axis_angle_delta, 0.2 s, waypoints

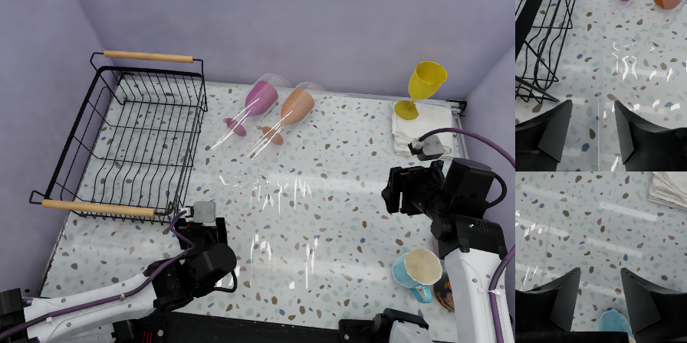R 299 -323 182, 74 14 -66, 18 -98 -1, 56. L 242 115 97, 92 4 -39, 4 -100 -2, 56. Camera 5 -14 867, 44 1 -90, 1 -100 0

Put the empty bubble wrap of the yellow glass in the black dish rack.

right position: 0.0 0.0 0.1; rotation: -0.04 -0.60 -0.80 0.9; gripper: 5.6
left position: 0.5 0.0 -2.0; rotation: 0.45 0.89 -0.01 0.6; gripper: 5.6
